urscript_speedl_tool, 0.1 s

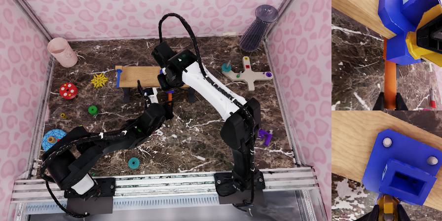R 19 736 385, -8 97 24, 93 -1 37, 23. L 17 792 322, 48 49 73, 72 -70 0, 13. Camera 879, 0 94 34, 100 0 0

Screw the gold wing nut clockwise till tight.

speedl(in_tool([0.001, 0.009, 0.006, 0.21, -0.02, -1.12]), a=5) # right
rq_move(224) # right
speedl(in_tool([0.000, 0.000, 0.000, 0.00, 0.00, 0.00]), a=5) # left
rq_move(255) # left
